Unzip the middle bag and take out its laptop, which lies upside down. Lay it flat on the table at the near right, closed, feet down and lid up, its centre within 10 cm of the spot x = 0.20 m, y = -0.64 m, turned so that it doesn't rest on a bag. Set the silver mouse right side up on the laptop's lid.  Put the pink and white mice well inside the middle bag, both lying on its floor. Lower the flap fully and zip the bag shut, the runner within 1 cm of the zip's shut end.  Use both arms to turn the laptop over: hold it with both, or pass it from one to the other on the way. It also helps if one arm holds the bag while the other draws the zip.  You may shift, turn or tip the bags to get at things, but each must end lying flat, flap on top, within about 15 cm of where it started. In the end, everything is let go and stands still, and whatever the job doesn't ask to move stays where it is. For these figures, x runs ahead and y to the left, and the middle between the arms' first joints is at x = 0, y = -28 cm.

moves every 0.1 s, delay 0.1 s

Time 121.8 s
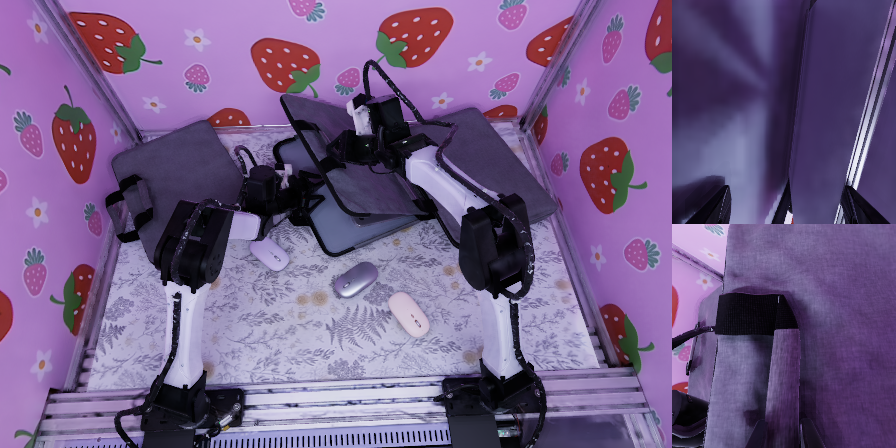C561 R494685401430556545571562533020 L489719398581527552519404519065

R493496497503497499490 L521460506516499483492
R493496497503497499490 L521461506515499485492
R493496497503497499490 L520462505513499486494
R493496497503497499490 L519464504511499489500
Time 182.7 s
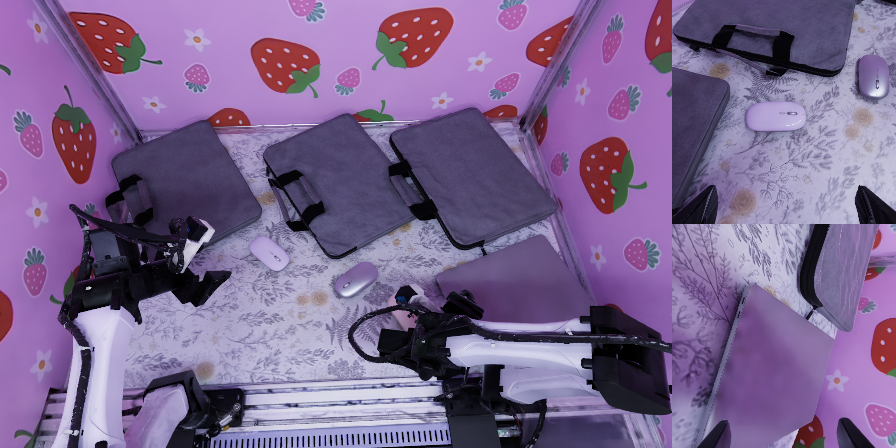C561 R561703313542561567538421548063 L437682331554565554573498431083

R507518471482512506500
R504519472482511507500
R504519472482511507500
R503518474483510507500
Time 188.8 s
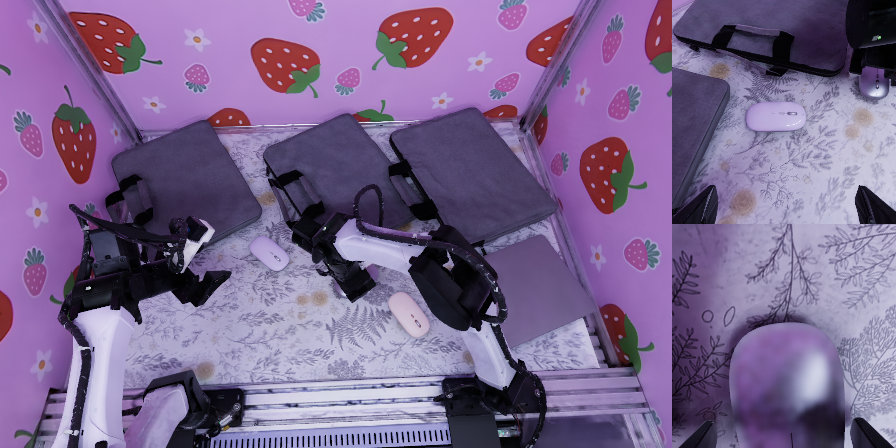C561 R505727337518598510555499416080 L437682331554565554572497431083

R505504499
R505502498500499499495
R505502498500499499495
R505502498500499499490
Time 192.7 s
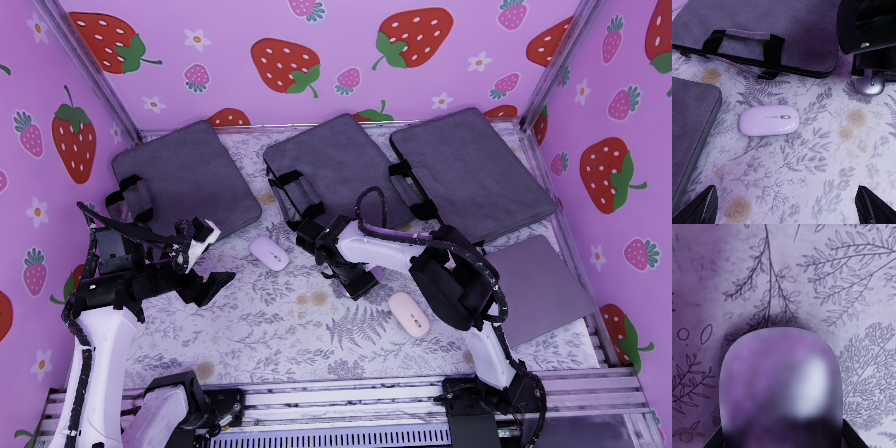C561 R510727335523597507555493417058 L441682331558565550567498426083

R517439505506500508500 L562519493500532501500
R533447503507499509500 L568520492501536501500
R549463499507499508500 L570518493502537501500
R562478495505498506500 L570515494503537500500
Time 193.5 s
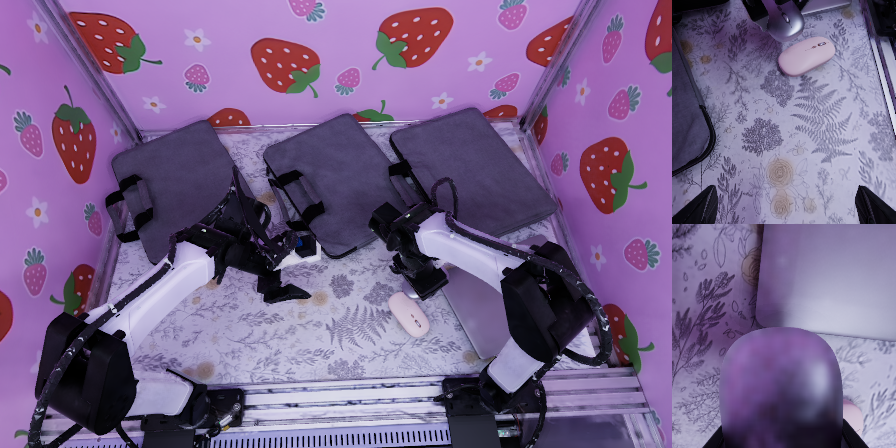C561 R546714329524597500551487415058 L485694328574567494497495400083

R562486510512494507500 L569515487502540499500
R563488511512493505500 L565518483500540500500
R565489510512492504500 L561520481499540501500
R564490511513490503500 L551526479497538502500
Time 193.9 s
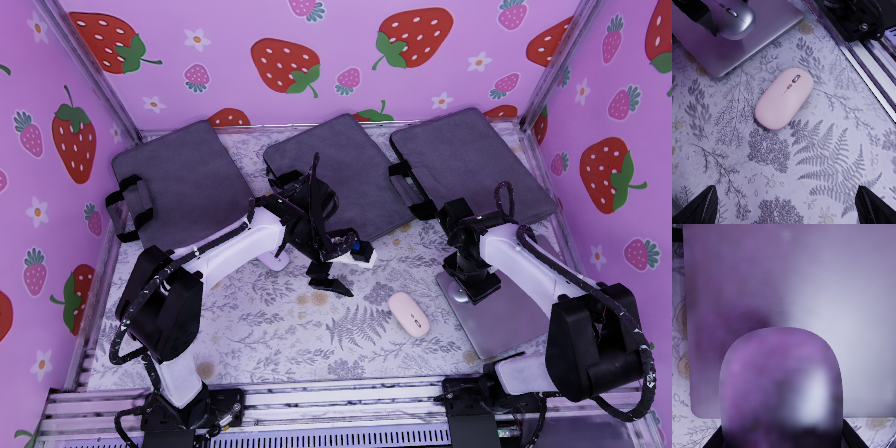C561 R571713326520598498548488413058 L511698329567567469458500409083

R564490513513489502500 L542531477496536503500
R551497516513488501500 L530535476495532504500
R540503520514488500500 L521537476494529505500
R526513522514489498500 L509531476493523506500
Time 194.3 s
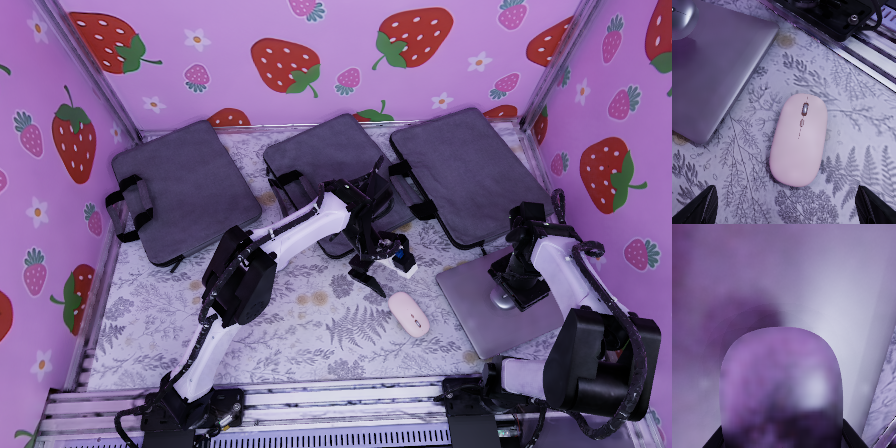C561 R592714323516599497547490413058 L530706329554568450429505430083

R519519524514491498500 L502524478493518506500
R514518527514493497500 L493514480493511507500
R512513529515495496500 L490507483493507506500
R510504532516496495500 L489506484493504507500
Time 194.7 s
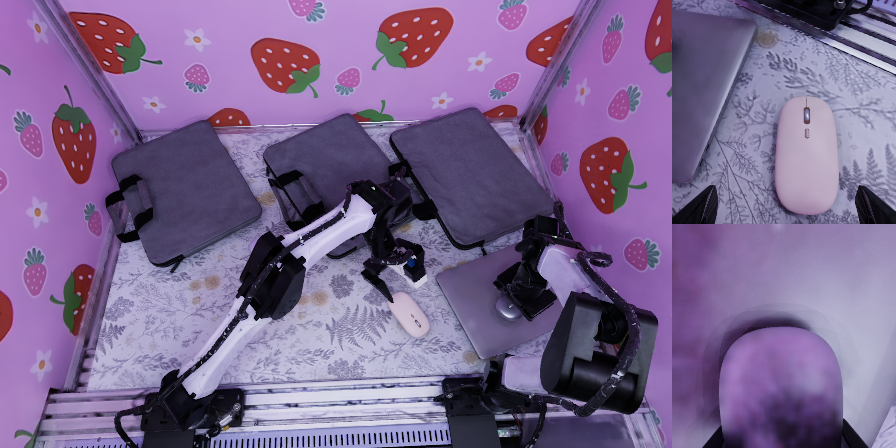C561 R596723321513599496554489416058 L535712327545568442419504442083

R509501529516498496500 L491507486494503506500
R508499528515499496507 L492509487494502506500
R507499527514499496500 L493510488494502506500
R507499526514500496500 L494510489495502505500
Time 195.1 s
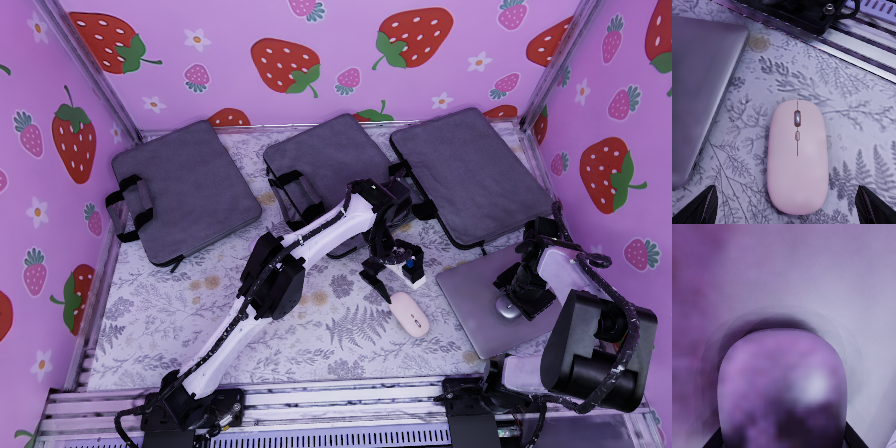C561 R596724321513599498556491417058 L534711326543568440418502443083

R507499526514500496500 L496508492496501504500
R507499525514500496500 L498502496
R507499525513500496515 L499498499
R507499525513500496515
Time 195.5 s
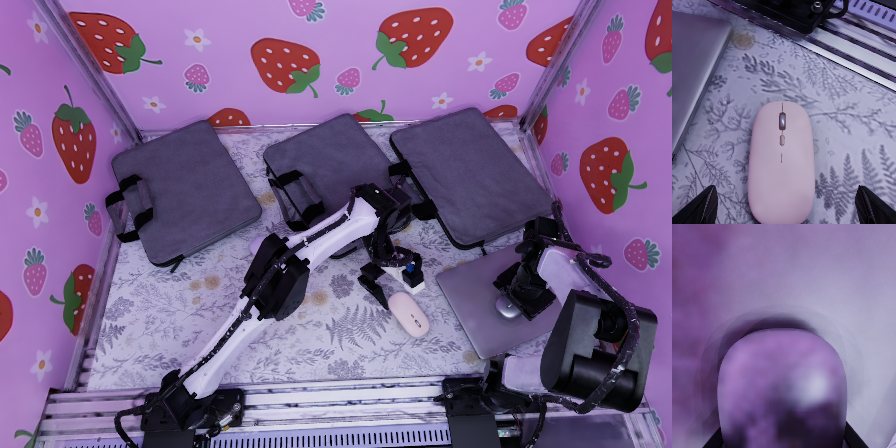C561 R596724322514599498556491417060 L533714324539567437417497445083

R507499525513500496510
R505500524513500496500
R505500524512500496500
R505500523512500497500
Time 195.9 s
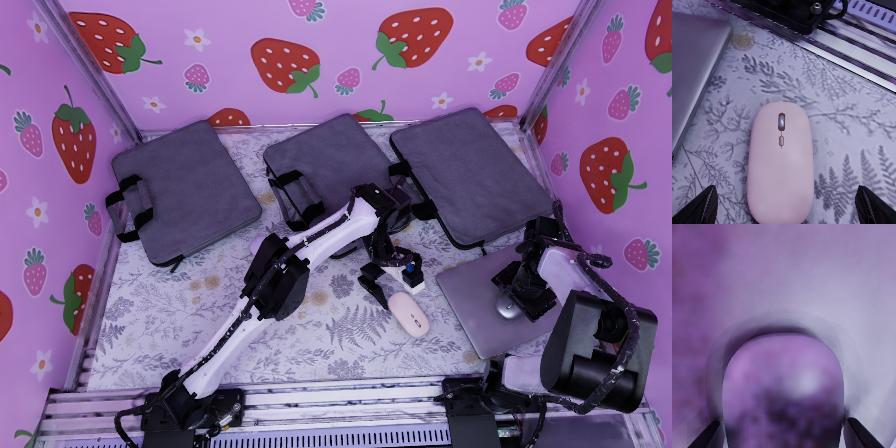C561 R597724322514599500555492417072 L533714323539567437417496444083

R506498522512500497512
R506496522512500497512
R504485521511500497507
R504474520511500497500 L501498500
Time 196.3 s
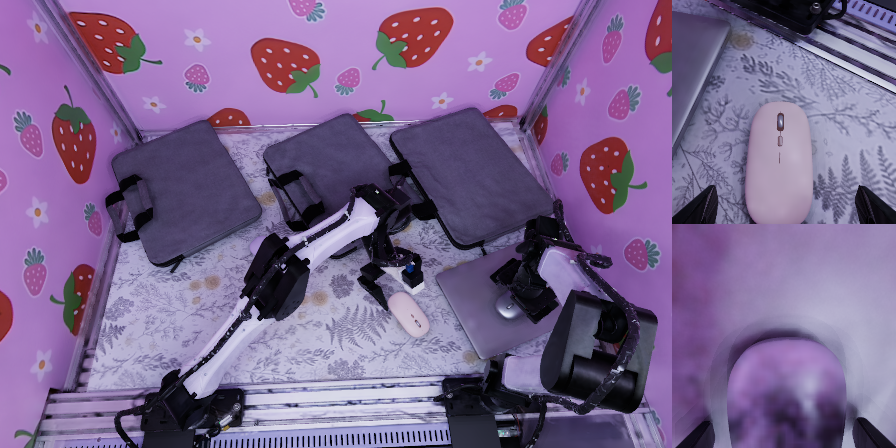C561 R597724323515599501555492417083 L533714323539566436417496444083

R504456521511500497500 L501498501
R505440523513500497500 L501498501
R505440524514500496500 L501497501
R503451518512500497500 L501497501
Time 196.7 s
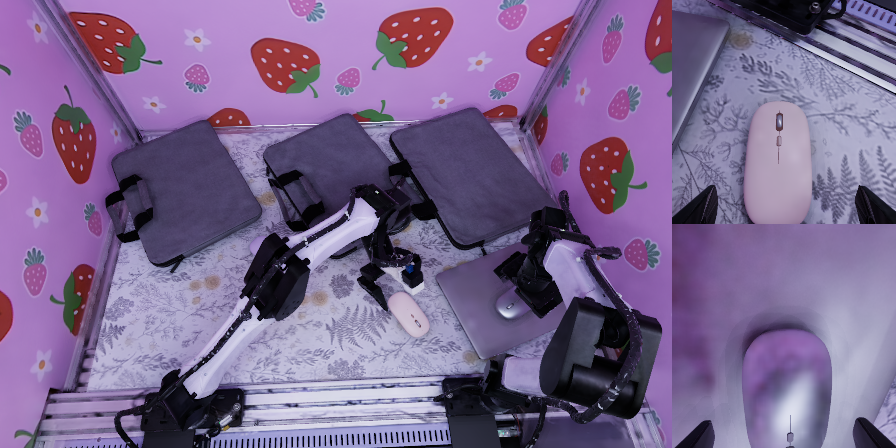C561 R598715325515599502555493417083 L532714323539566436417496444083

R501469512509500498500 L501498501
R502479512509500498500 L501497501
R503482515511500497500 L501497501
R504482519512500496500 L501497501
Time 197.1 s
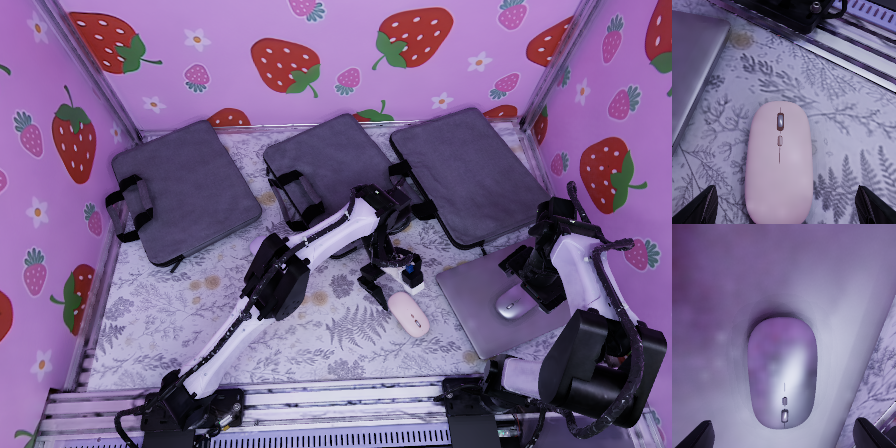C561 R597709324514599499555492417083 L533714323539566436417496444083

R504482521513500496500 L501497501
R505482522514500496500 L501497500
R505484520513500496500 L501498500
R504490515510500497500 L501498501
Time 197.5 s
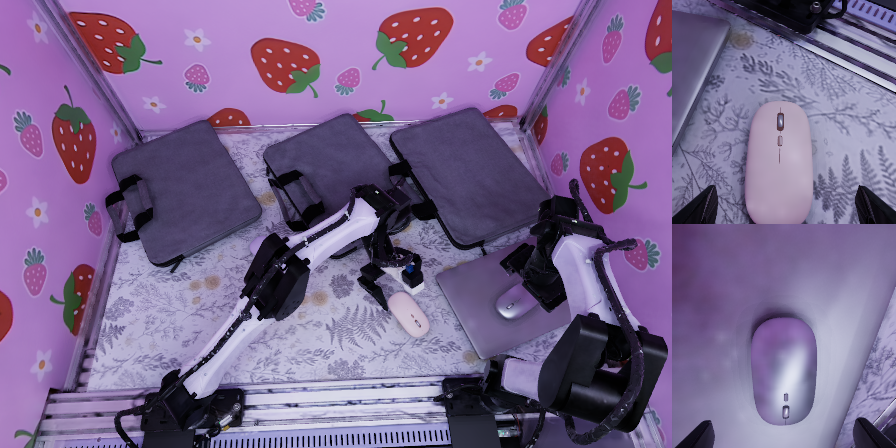C561 R597707325515599503555494417083 L533714323539566436417496444083

R502495510505500499500 L500498501
R501499506 L500498501
R500500503 L501498500
L501498500
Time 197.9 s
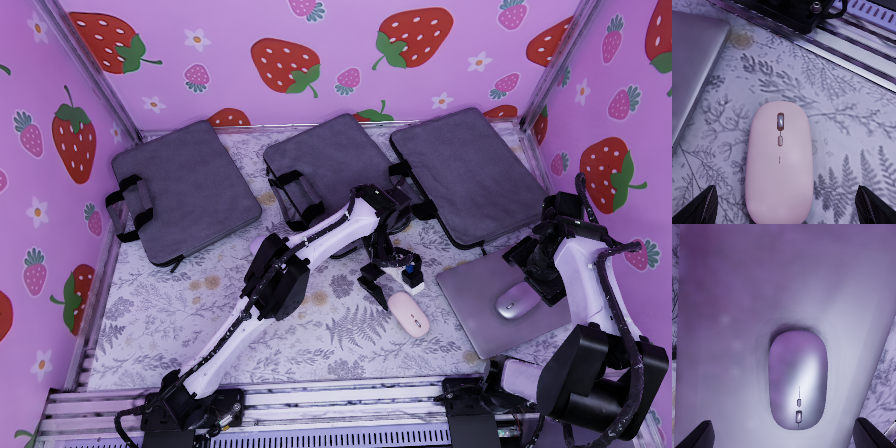C561 R598705328517598510555499417083 L533714323539566436417496444083

R499502500
R499502499
R500502499
hold
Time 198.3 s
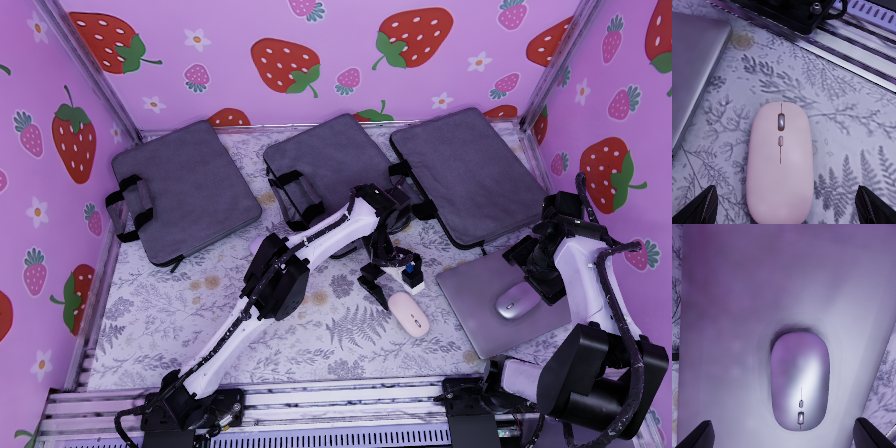C561 R598705328517598510555499417083 L533714323539567437417496444083

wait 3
L501508497500502500500
L502515494500504501500
L508525492500506500500
L513536489500508499500
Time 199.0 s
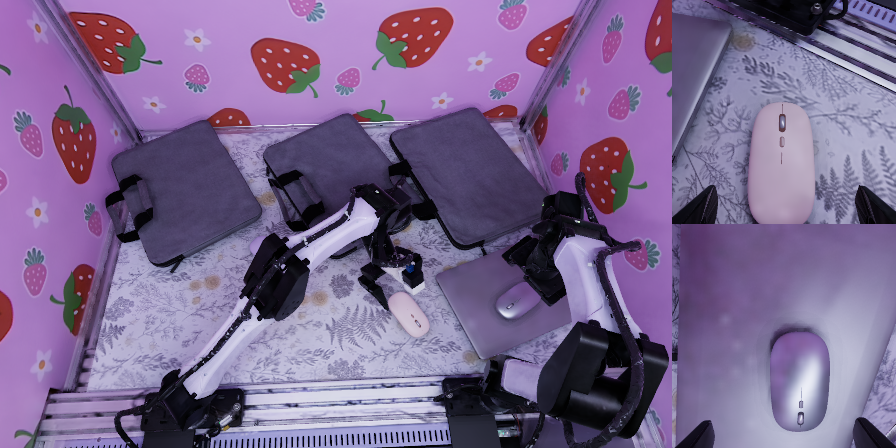C561 R598705328516598510555499417083 L533713323540567437416498445083

L510546488499507502500
L503554488496505505500
L498546492496502505500
L497537496498501503500
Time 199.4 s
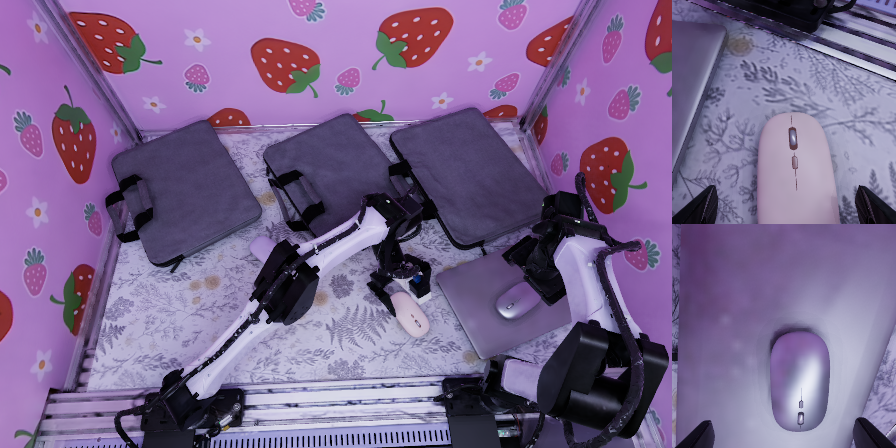C561 R598705328516598510555499417083 L538719321538567436413501450083

L496529496498501504500
L495523496497501504500
L495518497498501503495
L495518497498501504495
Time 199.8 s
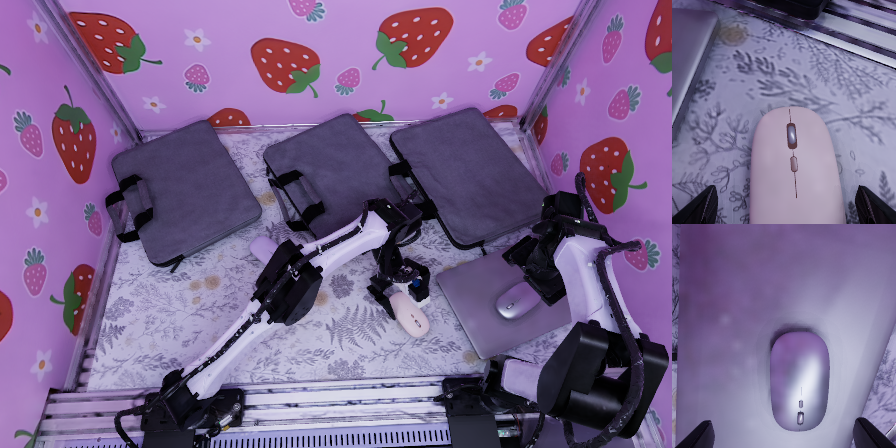C561 R598705328516598510555499417083 L538723320537567436413500450082

L495518497498501504490
L495518497497501504490
L495518497497501504490
L495518496497501504492
